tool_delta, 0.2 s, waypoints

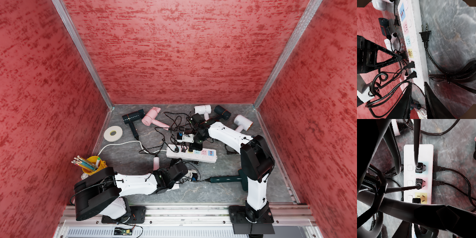R 71 790 413, -36 93 -1, 11 5 99, 13. L 8 793 328, 29 59 75, -23 81 -55, 26. Camera 877, 0 78 62, 100 0 0

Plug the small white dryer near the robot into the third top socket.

R501503504500502503487 L500500500500500500499
